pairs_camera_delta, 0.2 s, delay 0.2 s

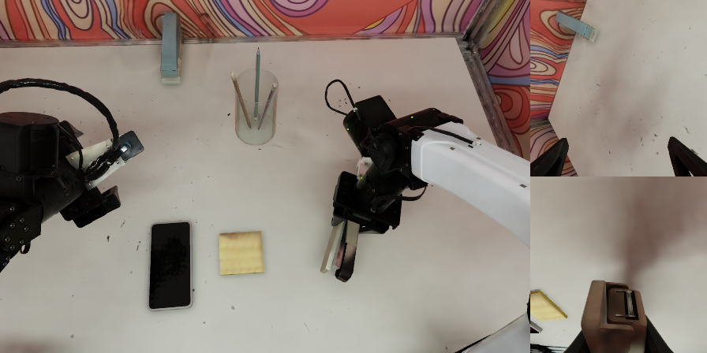R 140 80 715, -23 54 81, 94 35 3, 39. L -265 -19 648, 5 -28 96, 47 85 23, 91. Camera 723, 4 -47 -88

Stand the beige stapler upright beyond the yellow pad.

R: position x=-76 y=-38 z=-19 rotation rx=-26.5 ry=+5.4 rz=+37.4 grip=-39 | L: position x=+118 y=-5 z=-49 rotation rx=+6.9 ry=-4.7 rz=+39.3 grip=-18
